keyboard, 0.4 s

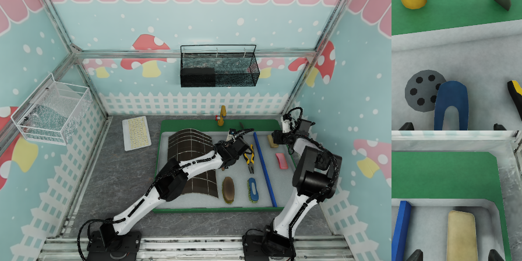R 451 768 614, -3 66 75, 100 1 3, 56. L 189 822 566, 16 63 76, 98 0 -20, 64. Camera 878, 1 77 64, 100 -2 0

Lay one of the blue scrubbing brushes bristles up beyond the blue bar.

R> a2 r12 s4 L> d1 f8 w6 x1
